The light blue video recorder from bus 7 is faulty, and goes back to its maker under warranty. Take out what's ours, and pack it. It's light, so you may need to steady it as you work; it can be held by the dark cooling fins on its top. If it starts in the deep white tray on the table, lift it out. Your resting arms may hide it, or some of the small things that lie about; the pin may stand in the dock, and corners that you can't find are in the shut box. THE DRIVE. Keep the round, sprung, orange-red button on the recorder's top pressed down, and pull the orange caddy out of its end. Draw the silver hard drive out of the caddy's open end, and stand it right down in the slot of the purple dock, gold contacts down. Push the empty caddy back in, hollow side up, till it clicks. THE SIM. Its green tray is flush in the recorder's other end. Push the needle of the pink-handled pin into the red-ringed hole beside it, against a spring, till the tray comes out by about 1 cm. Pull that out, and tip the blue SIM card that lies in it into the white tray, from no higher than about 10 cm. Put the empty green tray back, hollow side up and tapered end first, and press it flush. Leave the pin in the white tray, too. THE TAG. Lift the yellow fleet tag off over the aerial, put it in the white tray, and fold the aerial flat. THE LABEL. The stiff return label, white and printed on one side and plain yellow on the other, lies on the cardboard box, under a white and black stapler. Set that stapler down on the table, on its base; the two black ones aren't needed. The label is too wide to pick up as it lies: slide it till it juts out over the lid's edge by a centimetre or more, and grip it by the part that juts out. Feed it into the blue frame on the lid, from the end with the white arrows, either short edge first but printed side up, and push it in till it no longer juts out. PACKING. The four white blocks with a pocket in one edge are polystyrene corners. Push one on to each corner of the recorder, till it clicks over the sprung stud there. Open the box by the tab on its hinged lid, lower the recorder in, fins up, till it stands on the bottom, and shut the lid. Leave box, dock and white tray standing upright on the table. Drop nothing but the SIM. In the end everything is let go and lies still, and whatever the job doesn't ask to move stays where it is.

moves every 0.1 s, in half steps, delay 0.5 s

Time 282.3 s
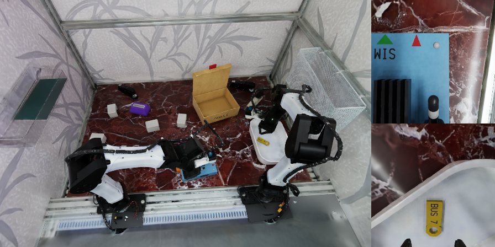C555 R588697372492600504552501585034 L511703327547588511522500402006

R391460521517488521500 L522512507
R365454526521482525500 L518510505
R345456527523476529500 L512510505
R336460528522476533500 L510512504
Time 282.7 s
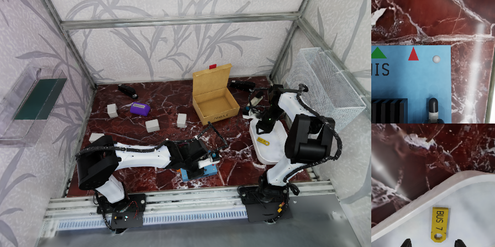C555 R584697372489599503551503586034 L514706328548587511522501402007

R335470524522476535500 L510512504
R333476522522478537500 L510510504
R333488518520476537500 L508510502
R331500512516476537500 L504510502
